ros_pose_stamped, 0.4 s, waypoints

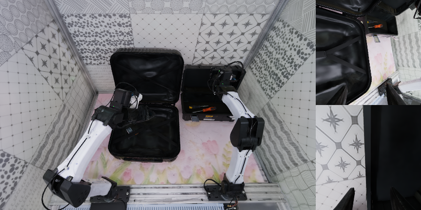R 631 -304 310, 97 -5 -25, -25 1 -97, 51. L 294 99 313, 38 -66 -65, -18 -74 64, 55. Camera -104 58 895, 62 -1 -78, -1 -100 0
right_pose: {position: {x: 0.6314, y: -0.3038, z: 0.3101}, orientation: {x: -0.545, y: 0.572, z: -0.446, w: 0.420}}
right_gripper: {position: 0.0512}
left_pose: {position: {x: 0.2937, y: 0.0990, z: 0.3128}, orientation: {x: 0.909, y: -0.016, z: 0.215, w: 0.358}}
left_gripper: {position: 0.0549}

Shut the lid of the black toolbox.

right_pose: {position: {x: 0.6595, y: -0.2984, z: 0.2962}, orientation: {x: -0.557, y: 0.576, z: -0.426, w: 0.419}}
right_gripper: {position: 0.0517}
left_pose: {position: {x: 0.2940, y: 0.0992, z: 0.3127}, orientation: {x: 0.909, y: -0.016, z: 0.215, w: 0.358}}
left_gripper: {position: 0.0555}
